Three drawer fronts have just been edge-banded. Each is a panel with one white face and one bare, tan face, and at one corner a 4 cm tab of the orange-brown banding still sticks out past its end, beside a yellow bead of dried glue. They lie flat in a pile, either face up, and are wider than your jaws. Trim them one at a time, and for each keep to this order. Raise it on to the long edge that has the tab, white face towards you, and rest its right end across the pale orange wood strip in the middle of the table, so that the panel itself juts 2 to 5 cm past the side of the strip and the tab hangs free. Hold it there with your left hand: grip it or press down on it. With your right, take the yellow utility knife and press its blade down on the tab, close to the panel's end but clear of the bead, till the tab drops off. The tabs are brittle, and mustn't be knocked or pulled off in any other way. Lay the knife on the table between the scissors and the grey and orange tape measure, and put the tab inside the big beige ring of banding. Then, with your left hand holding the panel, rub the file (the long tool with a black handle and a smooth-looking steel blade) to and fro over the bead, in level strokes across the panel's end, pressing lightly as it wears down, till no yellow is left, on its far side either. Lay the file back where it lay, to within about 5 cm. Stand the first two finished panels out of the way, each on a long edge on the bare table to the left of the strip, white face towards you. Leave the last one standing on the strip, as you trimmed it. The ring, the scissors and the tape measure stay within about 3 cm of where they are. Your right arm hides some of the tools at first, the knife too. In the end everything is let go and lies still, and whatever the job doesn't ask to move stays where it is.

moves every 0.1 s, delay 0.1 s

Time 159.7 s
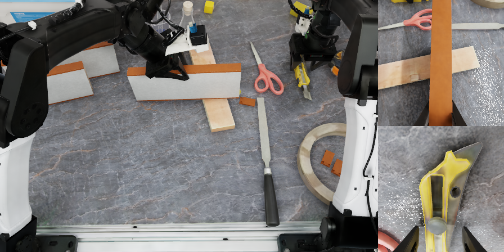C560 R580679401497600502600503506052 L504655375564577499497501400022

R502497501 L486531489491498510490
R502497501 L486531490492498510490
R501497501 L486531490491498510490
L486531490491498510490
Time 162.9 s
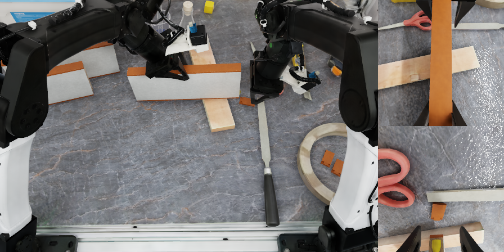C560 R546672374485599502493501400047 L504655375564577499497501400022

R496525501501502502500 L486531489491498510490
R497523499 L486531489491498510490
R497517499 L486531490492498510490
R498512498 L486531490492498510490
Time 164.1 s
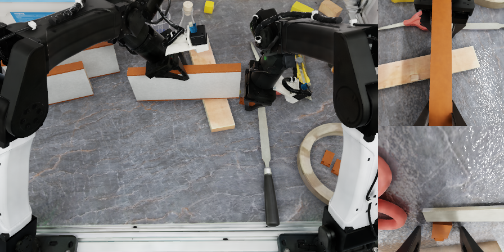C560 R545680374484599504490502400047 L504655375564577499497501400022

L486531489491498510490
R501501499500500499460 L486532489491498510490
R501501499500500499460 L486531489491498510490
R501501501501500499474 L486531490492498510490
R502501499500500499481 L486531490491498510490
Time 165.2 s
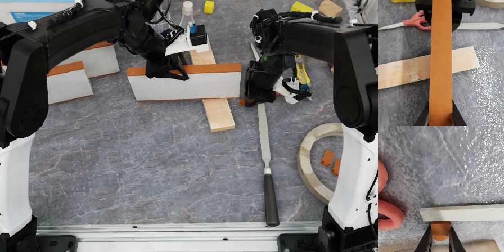C560 R545679373483599502490500400020 L504655375564577499497501400022

R532436489506489497490 L486531490492498510490
R543444477508482495490 L486531489491498510490
R555466458508471490490 L486531489491498510490
R562484447509463486490 L486531490491498510490
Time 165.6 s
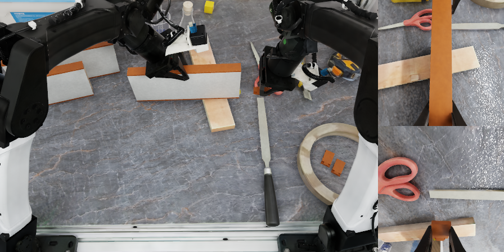C560 R553664370484598506499506400020 L504655375564577499497501400022

R566493444510457485490 L486531490492498510490
R567492449513454484490 L486531490492498510490
R566490456516452485490 L486531489491498510490
R565490458517450484490 L486531489491498510490
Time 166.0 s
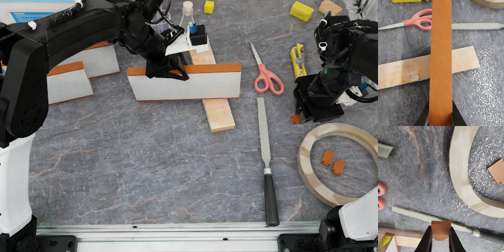C560 R572663350491599508533510406020 L504655375564577499497501400022

R564492458516449484490 L486531489491498510490
R562493458515449483490 L486531489492498510490
R552500466513453484490 L486531490491498510490
R540508473511456486490 L486531490491498510490
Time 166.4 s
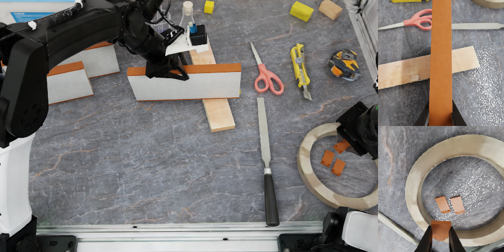C560 R592662333498598519566516427020 L504655375564577499497501400022

R523521489508465490490 L486531489491498510490
R513529501507474493490 L486531490491498510490
R508526511507483494490 L486531490491498510490
R508520515508489495490 L486531490492498510490
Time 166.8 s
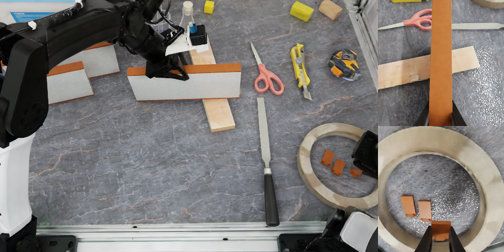C560 R597672325497598520585513448020 L504655375564577499497501400022

R509509517509493495490 L486531490492498510490
R509504516508496496490 L486531490491498510490
R508499513507497496517 L486531489491498510490
R506496511506498497517 L486531489491498510490
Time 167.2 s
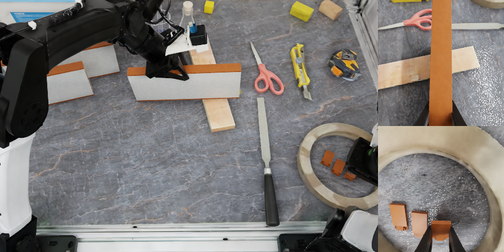C560 R598678326498597522588513453020 L504655375564577499497501400022

R505495509505498497515 L486531489491498510490
R505494508505498498500 L486531490491498510490
R505494507504498498500 L486531490491498510490
R504494506504498499500 L486531490492498510490
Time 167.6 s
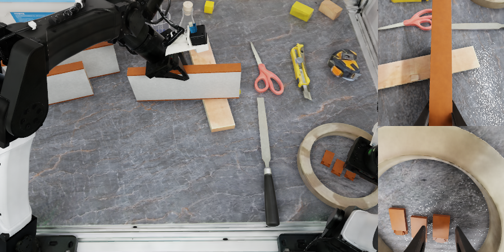C560 R598678327499597524588513454036 L504655375564577499497501400022

R503495506503498499500 L486531490491498510490
R503495505503499499500 L486531489491498510490
R503495504 L486531490492498510490
R503495503 L486531489491498510490
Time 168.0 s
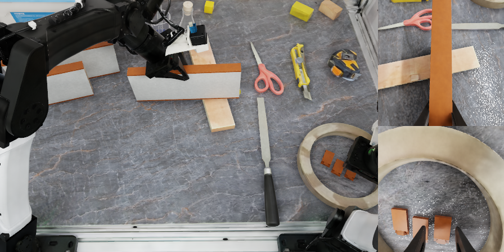C560 R598678328498597526589513456036 L504655375564577499497501400022

R503496503 L486531490491498510490
R502498502 L486531489491498510490
R501498502 L486531489491498510490
L486531490492498510490
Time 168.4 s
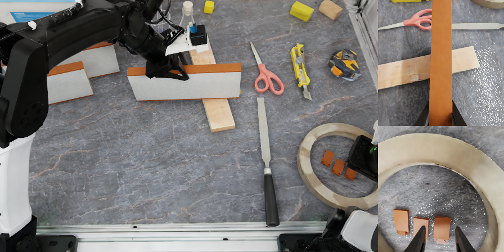C560 R599677328499596527589513456036 L504655375564577499497501400022

L486531490492498510490
L486531490491498510490
L485531489491498510490
L486531489491498510490
R500487499 L486531490491498510490
R500474499 L486531490491498510490
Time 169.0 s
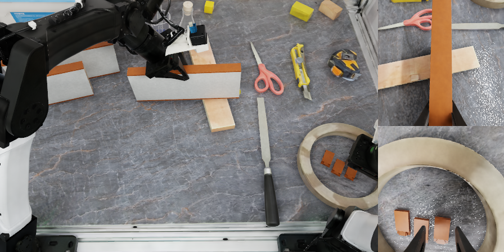C560 R599676329499596527589513456036 L504655375564577499497501400022

R497460499500500499519 L486531490492498510490
R491456496498499499519 L486531490492498510490
R474470492495497498510 L486531490491498510490
R461485491491494496500 L486531489491498510490
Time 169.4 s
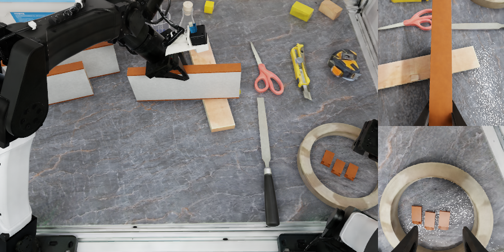C560 R599663332502595532590512458054 L504655375564577499497501400022

R451499488490494493500 L486531489491498510490
R454503488492496490500 L486531489491498510490
R458504487497498488500 L486531490491498510490
R461507485500499487500 L486531490492498510490
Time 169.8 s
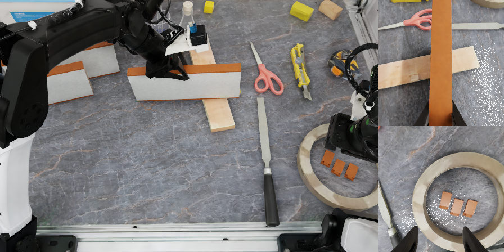C560 R583659332502596529596507473054 L504655375564577499497501400022

R464509481505499487500 L486531490492498510490
R467508482509500487500 L486531490491498510490
R471506482513500490500 L486531489491498510490
R474505485516501493500 L486531489491498510490
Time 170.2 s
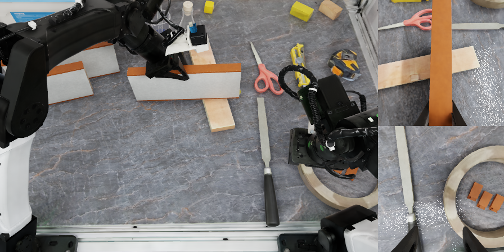C560 R564660327505594535599499489054 L504655375564577499497501400022

R477505485520501496500 L486531490492498510490
R477505486522500499500 L486531490491498510490
R483513492521502501500 L486531490491498510490
R490522499520505503500 L486531490491498510490
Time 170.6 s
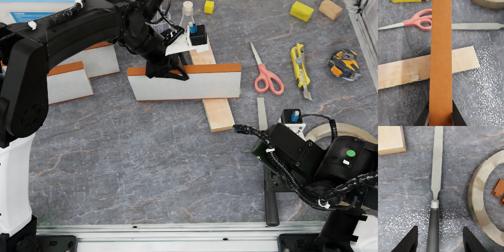C560 R549661318499587550600498505054 L504655375564577499497501400022

R499531505515508502500 L486531490492498510490
R503535509512508501500 L486531490492498510490
R502529510509507502500 L486531490491498510490
R500524510509505502500 L485531489491498510490
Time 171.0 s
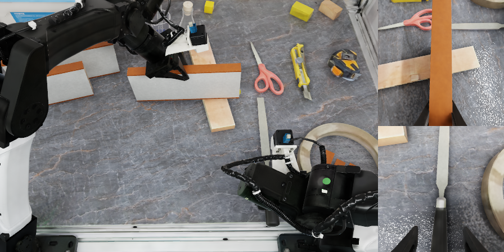C560 R548672316500582557600498503054 L504655375564577499497501400022

R499517509508503503500 L486531489491498510490
R500516508507502502500 L486531490492498510490
R502509507507502501500 L486531490492498510490
R503504507506502500500 L486531490491498510490
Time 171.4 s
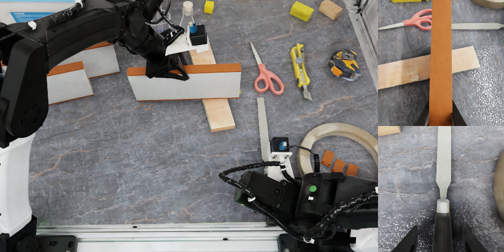C560 R547678317500581559600500501054 L504655375564577499497501400022

R504501506506502499500 L485531489491498510490
R507501505505502498500 L486531489491498510490
R509502504505502497500 L486531490491498510490
R510502504504502496500 L486531490492498510490
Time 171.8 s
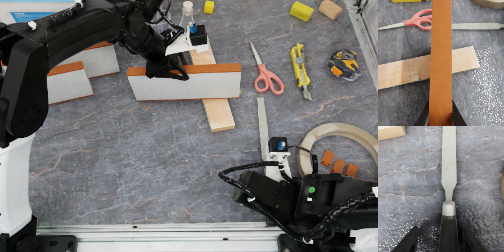C560 R546679317497580560600503501054 L504655375564577499497501400022

R508501503504502497500 L486531490491498510490
R505500502503501498500 L486531490491498510490
R503500501 L486531490492498510490
L486531490492498510490
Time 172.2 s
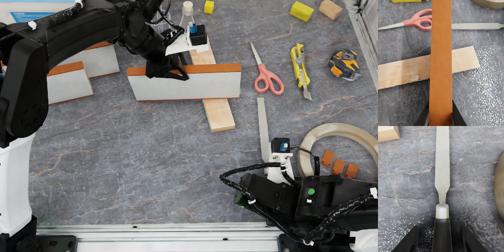C560 R548679318500578563600500500054 L504655375564577499497501400022

L486531489491498510490
L486531489491498510490
L486531489491498510490
R500501499499500500460 L486531490491498510490
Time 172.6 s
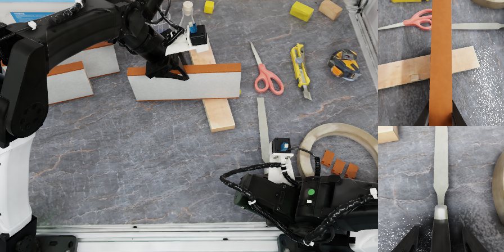C560 R548679318500577563600500500054 L504655375564577499497501400022

R500501499499500500460 L486531490491498510490
R500501499499500500465 L486531490492498510490
R500501499499500500480 L486531490492498510490
R500501499499500500481 L486531490491498510490
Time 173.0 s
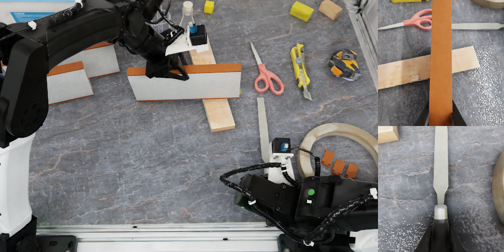C560 R548679318500577563600500500020 L504655375564577499497501400022

R500500500499500500481 L486531489491498510490
R500487502501500500490 L486531489491498510490
R500474504503500500490 L486531490492498510490
R499459510505500500490 L486531490491498510490
R497446517508499501490 L486531490491498510490
R497444536507497499490 L486531490491498510490
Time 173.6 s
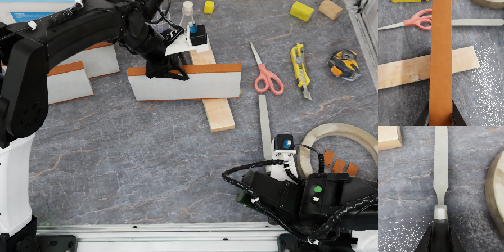C560 R548673319499577564600501500020 L504655375564577499497501400022

R500447552505495496490 L486531490492498510490
R498456559502492495490 L486531489491498510490
R486463559500486497490 L486531490491498510490
R476479549498483500490 L486531490491498510490
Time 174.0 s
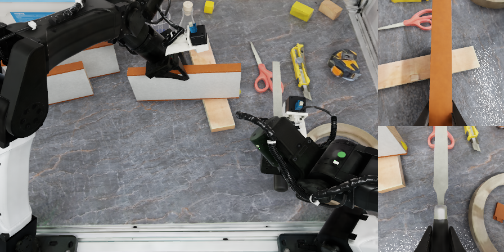C560 R551660333505575566600499494020 L504655375564577499497501400022

R472490541498484503490 L486531490491498510490
R471505527497487504490 L486531489491498510490
R471512520498491506490 L486531490491498510490
R473510516499494507490 L486531490492498510490
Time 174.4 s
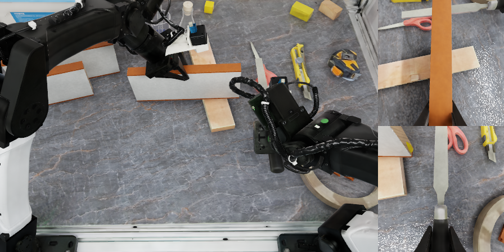C560 R548664341503582557600494504020 L504655375564577499497501400022

R477507515501496507490 L486531490491498510490
R482499513503497507490 L486531490491498510490
R485494512504498507490 L486531490491498510490
R488491511505498506490 L486531490492498510490
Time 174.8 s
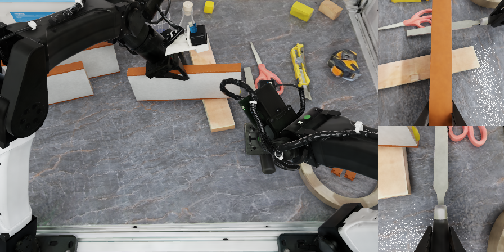C560 R544669343501585553600495507020 L504655375564577499497501400022

R490491510504499505490 L486531490492498510490
R491492509504499505490 L486531490491498510490
R492492509504499504490 L485531489491498510490
R492492508503499504490 L486531490491498510490
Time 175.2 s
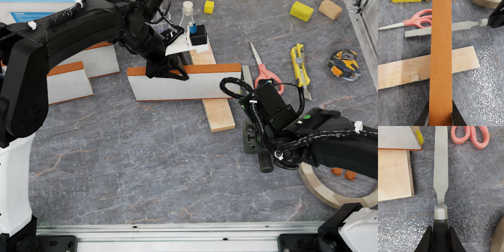C560 R543669343499584554600497507020 L504655375564577499497501400022

R494493506503499503490 L486531489491498510490
R496494505 L486531490492498510490
R497495504 L486531490492498510490
R498496503 L486531490491498510490
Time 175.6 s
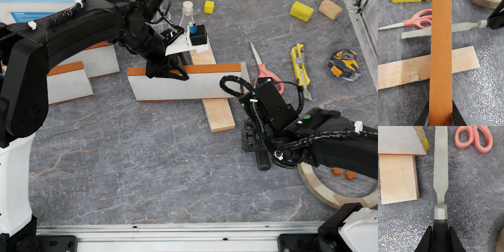C560 R542668344496583555600499508020 L504655375564577499497501400022

R499496502 L486531489491498510490
R499496502 L486531489491498510490
R499497501 L486531490491498510490
L486531490491498510490
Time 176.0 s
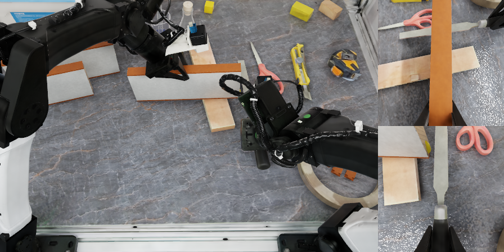C560 R541667345495583556600500508020 L504655375564577499497501400022

L486531490492498510490
L486531490491498510490
R492498500501499501490 L486531490491498510490
R484497501502498503490 L486531489491498510490
R482497502502498504490 L486531489491498510490
R483499503501497505490 L486531490491498510490
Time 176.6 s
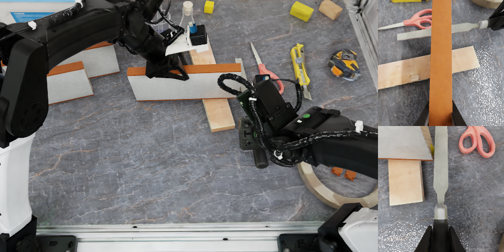C560 R540666345494582557600501509020 L504655375564577499497501400022

R485501508502497504490 L486531489491498510490
R485502512503497504490 L486531489491498510490
R486503516504497504490 L486531490492498510490
R487503518504497504490 L486531490491498510490
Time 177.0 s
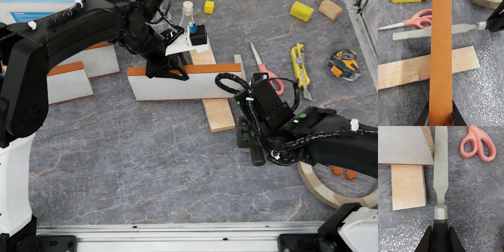C560 R539666347494580559600501508020 L504655375564577499497501400022

R488503519504496504490 L486531489491498510490
R489503519504496503490 L486531490492498510490
R489503519504496503490 L486531490491498510490
R488502519505496503490 L486531489491498510490
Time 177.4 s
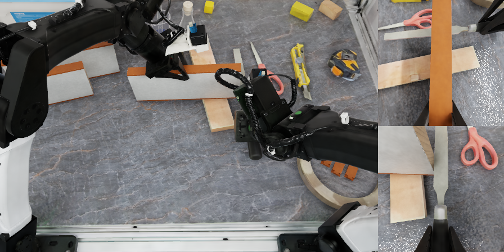C560 R538667351494579561600502508020 L504655375564577499497501400022

R499503506500498500490 L486531490491498510490
R509505494495500498490 L486531489492499510490
R509502481493500498490 L486531490492498510490
R506500471491499498490 L486531490491498510490
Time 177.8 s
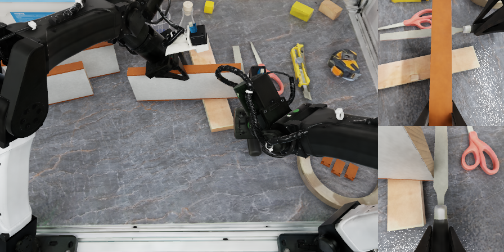C560 R538668353494578562600501508020 L504655375564577499497501400022

R498497472494499500490 L486531489491498510490
R492498476495499502490 L486531489491498510490
R490502484496499502490 L486531490491498510490
R489504491497497503490 L486531490491498510490
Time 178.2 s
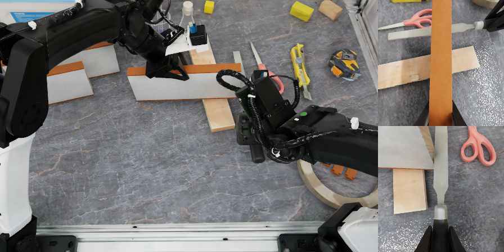C560 R538665348493580560600502509020 L504655375564577499497501400022

R489504499498497503490 L486531490492498510490
R488504505500496503490 L486531490492498510490
R489506510501497503490 L486531490491498510490
R488506514502497503490 L486531489491498510490
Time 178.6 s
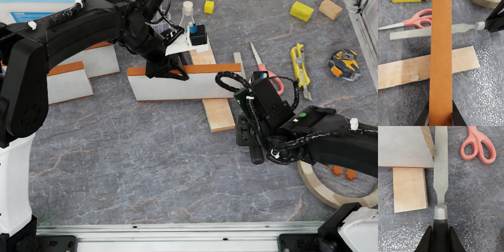C560 R538666347493580560600502508020 L504655375564577499497501400022

R488505517503496503490 L486531489491498510490
R489503518504496503490 L486531490492498510490
R489502519505496503490 L486531490492498510490
R488502520505496503490 L486531489491498510490
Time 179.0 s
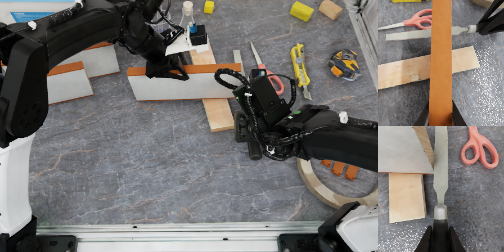C560 R538668351494579561600501508020 L504655375564577499497501400022

R499503507501498501490 L486531489491498510490
R509504494496500498490 L486531489491498510490
R508501481493500498490 L486531490491498510490
R506499471491500498490 L486531489492499510490
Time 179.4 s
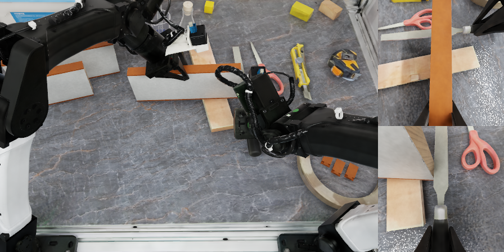C560 R538668353494579562600501509020 L504655375564577499497501400022

R499497473493499500490 L486531489491499510490
R492497477496499502490 L486531490492498510490
R489501485497498503490 L486531490492498510490
R488502492497498503490 L486531489491498510490
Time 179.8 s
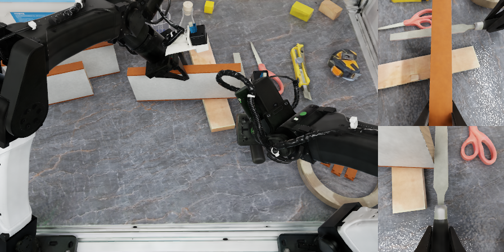C560 R539666348493580559600502509020 L504655375564577499497501400022

R488504499499497503490 L486531489491498510490
R488504505500496503490 L486531489491498510490
R488505510501496503490 L486531490492498510490
R488506514502497503490 L486531489492499510490
